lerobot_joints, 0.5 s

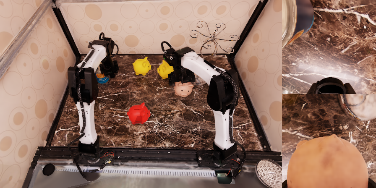R joints 34 120 107 -76 20 28, 385 -157 120, 17 -29 -94, -1 -96 30, 90. L joints -7 124 113 -71 0 -24, 449 256 111, 13 -1 -99, 30 -95 5, 33. Camera -186 43 841, 56 4 -82, 3 -100 -3
{"right_j1.pos": 33.8, "right_j2.pos": 120.2, "right_j3.pos": 107.3, "right_j4.pos": -76.2, "right_j5.pos": 20.1, "right_j6.pos": 28.0, "right_grip.pos": 95, "left_j1.pos": -6.8, "left_j2.pos": 124.4, "left_j3.pos": 113.0, "left_j4.pos": -71.1, "left_j5.pos": -0.1, "left_j6.pos": -23.8, "left_grip.pos": 35}

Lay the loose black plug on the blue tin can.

{"right_j1.pos": 40.5, "right_j2.pos": 117.3, "right_j3.pos": 105.4, "right_j4.pos": -88.9, "right_j5.pos": 2.9, "right_j6.pos": 79.1, "right_grip.pos": 84, "left_j1.pos": 0.9, "left_j2.pos": 126.5, "left_j3.pos": 130.9, "left_j4.pos": -76.1, "left_j5.pos": -0.2, "left_j6.pos": -54.8, "left_grip.pos": 24}
